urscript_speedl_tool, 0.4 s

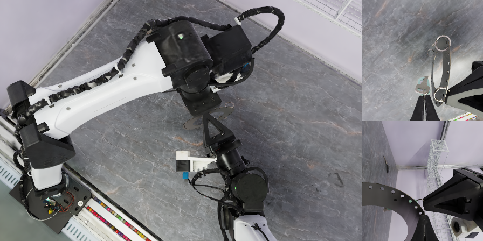R 61 600 175, -43 -10 90, 5 -99 -9, 2. L 42 581 212, 15 99 6, 42 -1 -91, 1. Camera 769, 0 96 27, 100 0 0

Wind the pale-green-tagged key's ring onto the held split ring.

speedl(in_tool([0.000, 0.000, 0.000, 0.00, 0.00, 0.00]), a=5) # right
rq_move(255) # right
speedl(in_tool([0.000, -0.001, -0.001, 0.00, 0.00, 0.00]), a=5) # left
rq_move(255) # left
